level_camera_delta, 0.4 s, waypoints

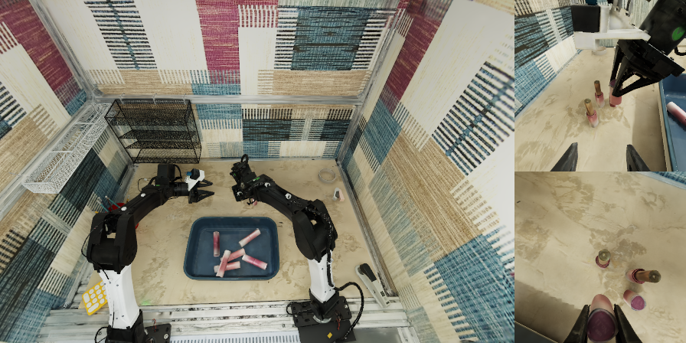R -51 783 575, -23 81 53, 91 -1 40, 24. L -182 749 562, 90 32 28, 25 12 -96, 45. Camera 911, 1 75 66, 100 -2 0

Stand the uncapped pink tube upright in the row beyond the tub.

R486537519503502502476 L460482454515496510499
